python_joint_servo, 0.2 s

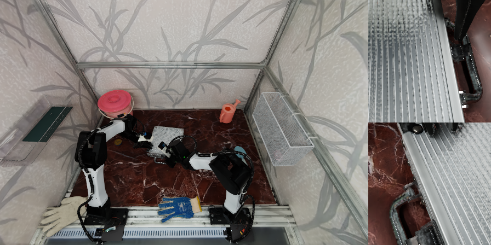R joints 45 103 50 10 -12 -11, 298 34 58, 37 65 -66, 87 -50 -1, 0. L joints -7 122 89 -61 49 99, 360 128 77, -16 -73 -66, -97 24 -4, 15. Camera -123 -73 886, 64 -1 -77, -1 -100 0
right.servo_j([0.783, 1.800, 0.875, 0.178, -0.212, -0.193])
right.gripper.move(0.000)
left.servo_j([-0.129, 2.132, 1.552, -1.066, 0.849, 1.724])
left.gripper.move(0.015)

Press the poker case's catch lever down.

right.servo_j([0.783, 1.806, 0.879, 0.164, -0.211, -0.194])
left.servo_j([-0.129, 2.156, 1.513, -1.084, 0.805, 1.743])
